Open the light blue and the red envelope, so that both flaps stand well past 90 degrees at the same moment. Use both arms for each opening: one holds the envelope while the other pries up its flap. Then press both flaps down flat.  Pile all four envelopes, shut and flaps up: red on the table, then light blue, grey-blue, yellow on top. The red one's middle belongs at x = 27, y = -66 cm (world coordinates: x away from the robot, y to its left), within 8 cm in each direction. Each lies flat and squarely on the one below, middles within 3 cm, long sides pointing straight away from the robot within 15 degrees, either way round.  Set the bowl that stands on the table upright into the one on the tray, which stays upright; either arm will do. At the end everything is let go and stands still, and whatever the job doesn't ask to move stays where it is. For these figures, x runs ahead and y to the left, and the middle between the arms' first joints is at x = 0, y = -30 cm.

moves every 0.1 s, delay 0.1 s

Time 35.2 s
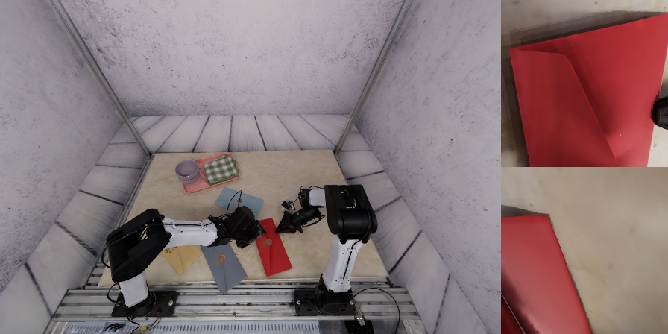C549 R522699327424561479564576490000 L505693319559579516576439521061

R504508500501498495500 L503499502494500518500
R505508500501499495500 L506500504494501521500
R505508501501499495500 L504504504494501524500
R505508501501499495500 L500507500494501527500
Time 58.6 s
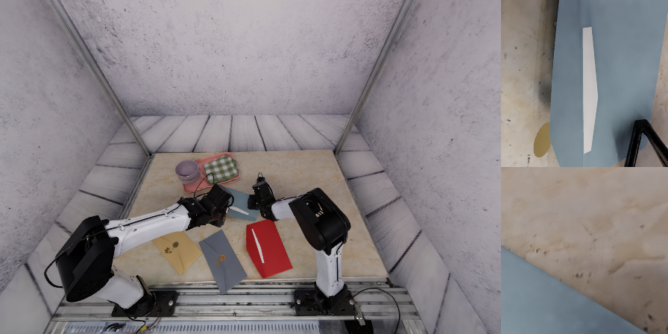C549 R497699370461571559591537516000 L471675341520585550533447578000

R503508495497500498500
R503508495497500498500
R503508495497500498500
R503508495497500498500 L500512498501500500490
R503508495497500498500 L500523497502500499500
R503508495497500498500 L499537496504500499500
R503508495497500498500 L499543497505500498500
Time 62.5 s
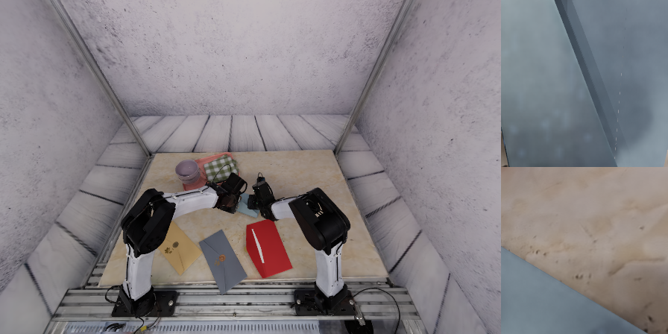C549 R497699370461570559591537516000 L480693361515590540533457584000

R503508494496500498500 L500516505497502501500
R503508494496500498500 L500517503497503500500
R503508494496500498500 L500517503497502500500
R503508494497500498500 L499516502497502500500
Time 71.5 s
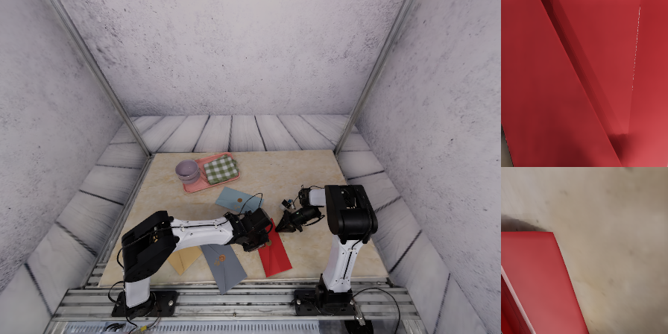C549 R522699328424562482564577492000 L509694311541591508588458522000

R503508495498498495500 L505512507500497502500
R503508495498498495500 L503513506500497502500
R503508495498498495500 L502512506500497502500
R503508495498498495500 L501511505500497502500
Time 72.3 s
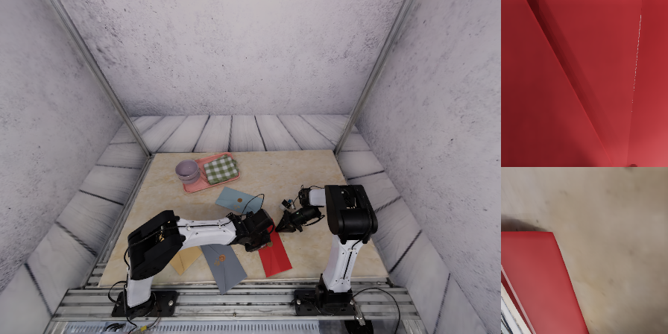C549 R522699328424562482564577492000 L511696312542590509588457522000

R503508495498498495500 L498511504500497503500
R503508495498498495500 L497511503499497503500
R503508495498498495500 L497510503499497503500
R503508495498498495500 L497509502499497503500
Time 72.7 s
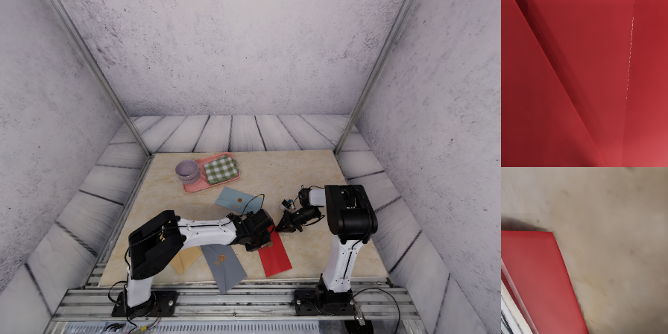C549 R522699328423562482564577492000 L512696312542590509587457522000

R503508495498498495500 L497507502500498503500
R503509495498498495500 L497505501
R503509495499498495500 L496505500
R503509495499498495500 L496505499
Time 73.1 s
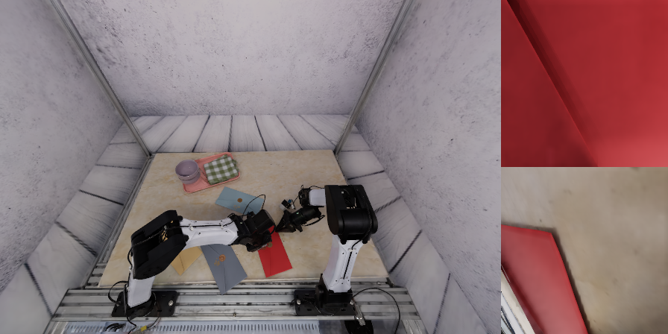C549 R522699328423561482563577492000 L512697313541591510587458523000

R503509495499498495500 L496505499
R503509495499498495500 L496505499
R503509495498498495500 L496505499
R503509495498498495500 L496505499
R503509495499498495500 L496505499
R503509495499498495500 L496505499
R503509495498498495500 L496505499
R503509495499498495500 L496501499
R503509495499498495500 L496496499
R503500495499498495500 L496490499
R503492495498498495500 L496485499
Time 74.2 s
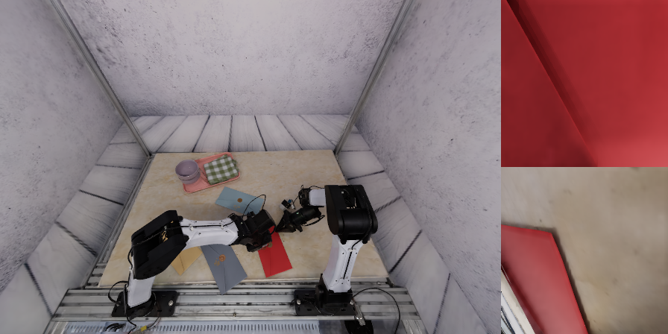C549 R522699328423561482563577492000 L512697313541591510588458523000

R503482495498498495500 L496476498
R503473495498498495500 L498467498
R499460496502497491500 L491454497499499499500
R494448499507497489500 L483442496498498499500
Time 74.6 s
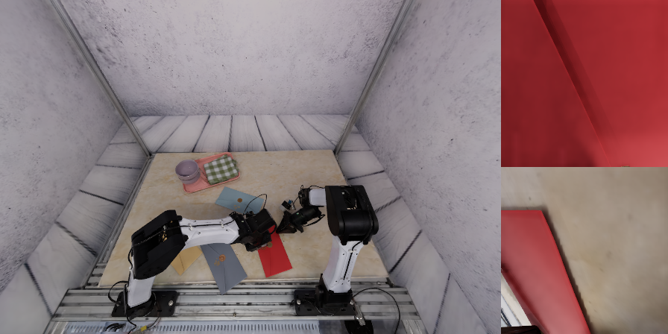C549 R523698326426564478567574490000 L510696313536593509590463525000

R486446501512496483540 L462442491497494500540
R482451500514495478540 L445446490495490500540
R481462498514496474540 L429459486494488503540
R483468498514497472534 L421472482492487506534
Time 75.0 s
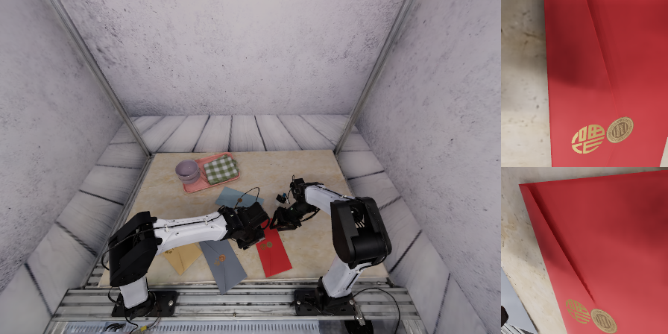C549 R518686325440578480578562506042 L500684311533594509589465531042

R485470500514498471526 L422478480491487507527
R486468502516498471510 L423479480492487506511
R487466503516498471500 L423478480493487506500
R489465501516498471500 L422478479493488506500
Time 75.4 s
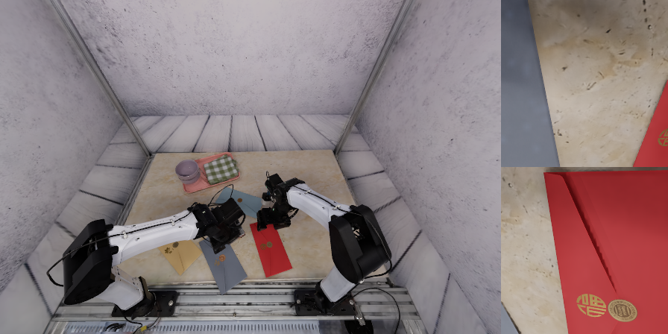C549 R511681323468593485591535523072 L476679309524597507585476546072

R492467501515499473500 L423479477493488507500
R495474501512500475500 L422481476493488507500
R503483501508502481500 L421483474493489508500
R508486503505504489500 L421485472493490508500
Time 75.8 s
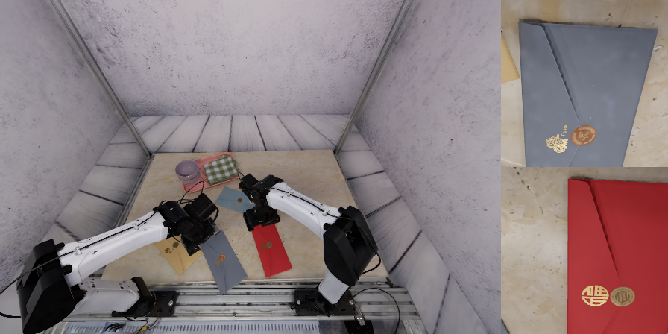C549 R505674323492600496594509534072 L453673307516599506577484562072

R509487503504505495500 L424486472493492509500
R505486504503505498500 L427487471494493509500
R502486505503504500500 L439489473494496507500
R501486505503504501500 L451491474495498506500
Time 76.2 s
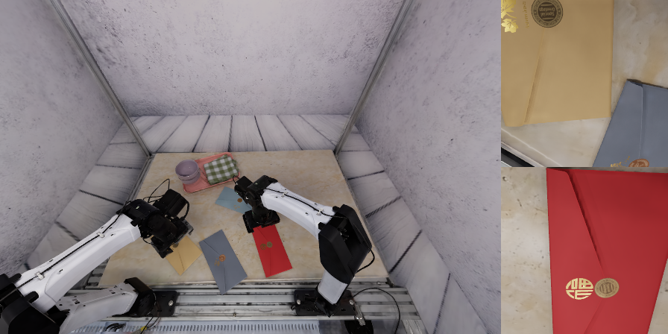C549 R507673322500600496594501533072 L430669304507600504567493574072

R500489504503503501500 L472494478496502503500
R501492502502502501500 L487496482497504501500
R500494501 L495497485498505499500
R499494501 L497497488499504499500
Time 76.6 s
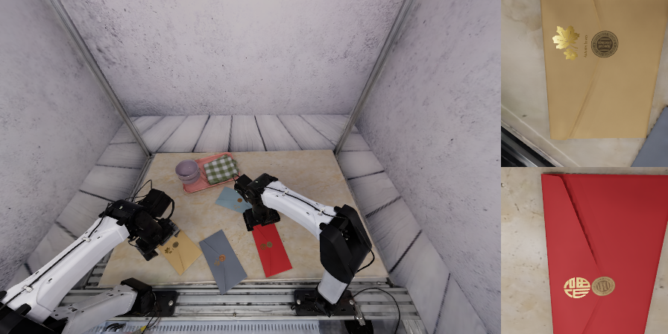C549 R507671323501600498595500531072 L421668302502600501565498576072

R499495501 L498497489500503499500
R499496501 L499497490
R500497501 L499497491
L500498494
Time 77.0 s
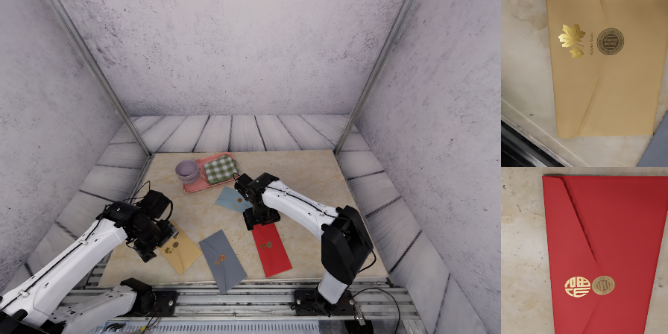C549 R507670323500600499595500530072 L420667300502600501567498575072

L501500497
hold
hold
hold
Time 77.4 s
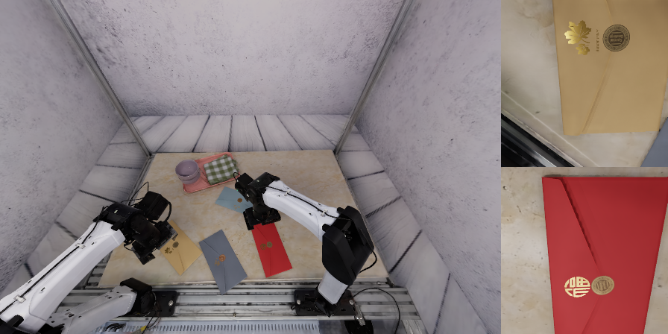C549 R507670323500600499595500530072 L420667299502600500567499574072

hold
R498514499
R497527499
R496541498
R495549497
R493548499
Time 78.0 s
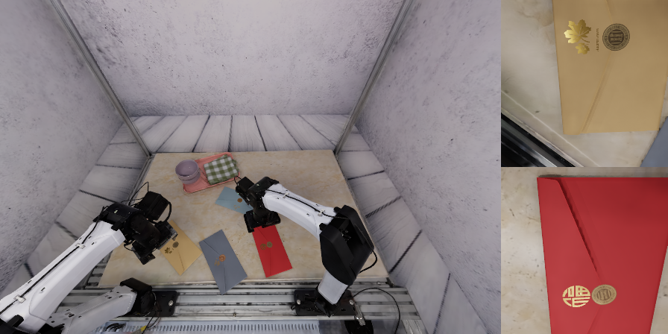C549 R508676323500600499595500530072 L420667299502600500567498574072

R492549500
R491548500
R493542499
R494537498
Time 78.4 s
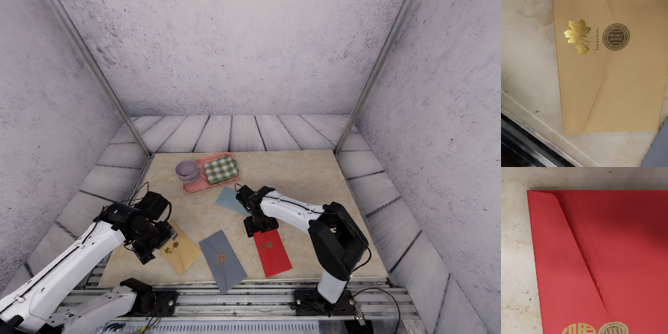C549 R507687323499600500595501530072 L420667299502600500567498574072

R495533497
R496527496
R498527495
R499525494
